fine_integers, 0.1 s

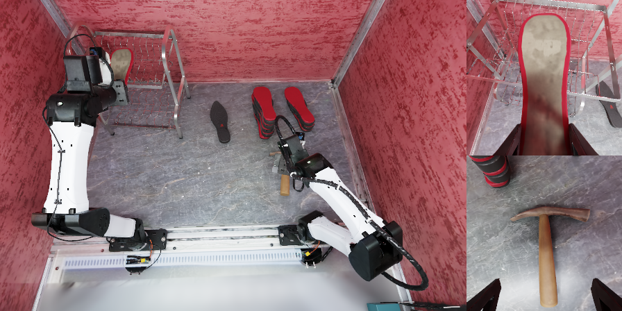R 229 -258 132, 47 -11 -87, -22 -98 1, 94. L 378 301 384, 77 6 -63, 7 -100 0, 47. Camera -148 -24 955, 46 -2 -89, -4 -100 1
22905,-25757,13155,29638,-3254,7694,9450,37788,30118,38372,-28074,-925,-13313,4666

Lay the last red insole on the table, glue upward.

22921,-25750,13164,29639,-3255,7700,9500,30275,26565,38738,-28355,631,-13885,3038
